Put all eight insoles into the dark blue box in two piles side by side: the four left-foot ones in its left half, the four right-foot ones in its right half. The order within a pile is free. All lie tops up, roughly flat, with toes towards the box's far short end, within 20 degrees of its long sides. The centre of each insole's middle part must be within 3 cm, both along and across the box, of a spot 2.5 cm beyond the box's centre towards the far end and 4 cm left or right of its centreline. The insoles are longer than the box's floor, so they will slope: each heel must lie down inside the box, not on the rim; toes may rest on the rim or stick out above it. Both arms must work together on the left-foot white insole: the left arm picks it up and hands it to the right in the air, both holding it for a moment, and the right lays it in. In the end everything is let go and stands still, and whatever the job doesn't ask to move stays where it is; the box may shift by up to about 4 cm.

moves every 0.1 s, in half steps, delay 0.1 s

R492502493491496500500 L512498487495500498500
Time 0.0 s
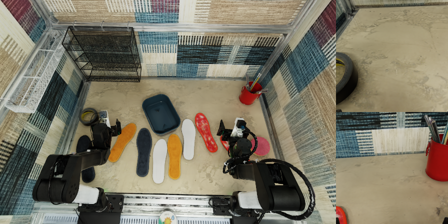C560 R580695349511515598599504488093 L419707358484545588599512512093

R483502484483492497500 L525496474487502497500
R470502473471484497495 L540490455480502497494
R459508467461478495495 L552484444475500495494
R452524464449474492494 L554490434470498493494
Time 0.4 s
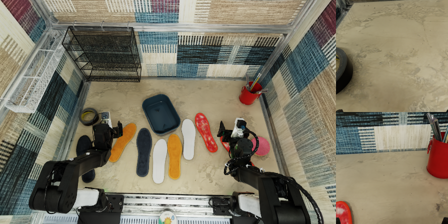C560 R578693346509520598600503491090 L424706354486550586599512509089

R449536461442472492500 L550496432463496494500
R449544457437472492500 L547498429461494495495
R449546449437472492500 L544496428461492495500
R450542447437472492500 L544496424461492495500
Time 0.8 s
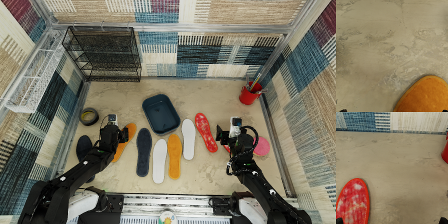C560 R571693342498540592600499502086 L435704345491562578599510503083

R451532444440472492500 L541494423461492495500
R454524445444474492500 L541492423462492497500
R456518444449474492500 L540490424462492497500
R463516449456478493500 L540488424464492496500
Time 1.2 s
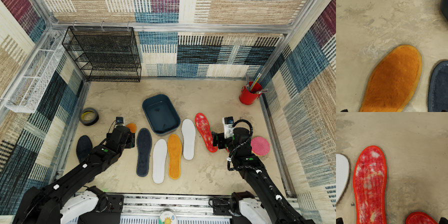C560 R564697336490563577599498515086 L445703334495576565600507500082

R468516456461480495500 L539486422465490498500
R479512468471486497500 L540488421463492499500
R486506478484490499500 L543492422461492498500
R492498488493494499500 L541492423461492498500
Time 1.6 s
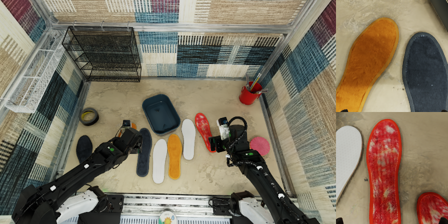C560 R561699330486576564597499522086 L455700324497585553600504498082

R491492496498494501500 L538492425463492499500
R493488499 L525492440472494498500
R492486502 L518492448475494499500
R493486504 L515492454479494499500
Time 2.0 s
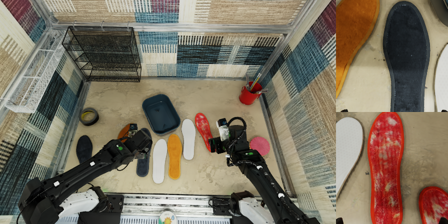C560 R560700328486578561597499524086 L462699315499592539600502498082

R496486505 L519490459481496498500
R496492502 L518490464484496499500
L510490475487496500500
L507490478489496501500
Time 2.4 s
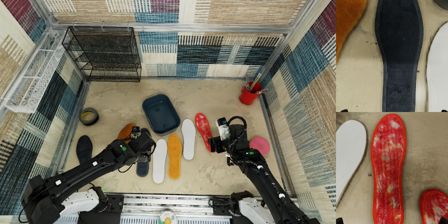C560 R560699329485577561597499525086 L465699310500595532600501499082

L508490480489496501500
L510490479491498500500
L510490479491498500500
L510490479491498500500
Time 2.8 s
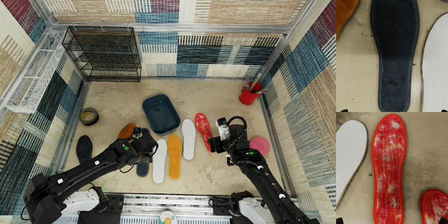C560 R559699329484577562597499525086 L467699308500596528600500499082

L507488483492498502500
L503490487494498501500
L498490492
L496492493
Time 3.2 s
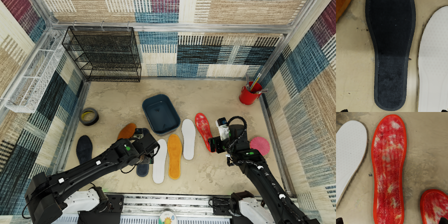C560 R559699329484577562597499525086 L469698307501597526600499499082

L496492493
L497490495
L498492496
L498494496
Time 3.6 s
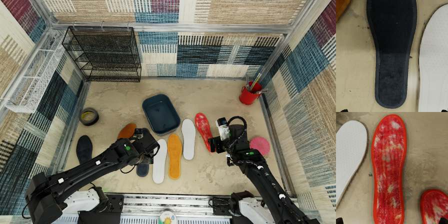C560 R559699329484577562597499525086 L468698306501597525600499500082

hold
hold
hold
hold
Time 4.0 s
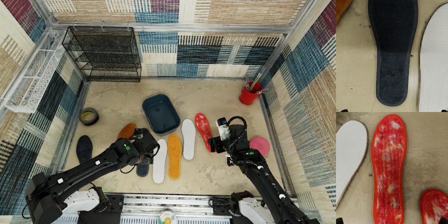C560 R559699329484577562597499525086 L468697306500597524600500500082

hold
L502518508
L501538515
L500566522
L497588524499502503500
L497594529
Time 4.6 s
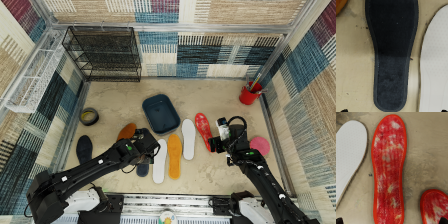C560 R559699329484577562597499525086 L468702307499597524600500501082

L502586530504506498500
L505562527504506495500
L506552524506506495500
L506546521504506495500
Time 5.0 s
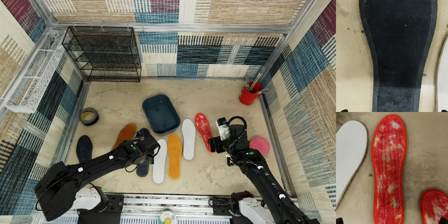C560 R559699329484577562597499525086 L467714310498597523600502501082

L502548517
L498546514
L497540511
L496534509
